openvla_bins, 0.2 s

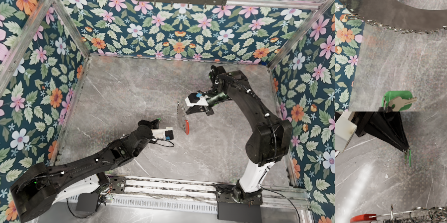R 94 2 750, -77 47 42, -31 -86 39, 1. L -50 47 785, 42 -50 76, 15 86 49, 2. Camera 884, 0 -41 -91

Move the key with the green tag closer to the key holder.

128 128 128 128 128 128 0 137 130 113 154 123 125 0
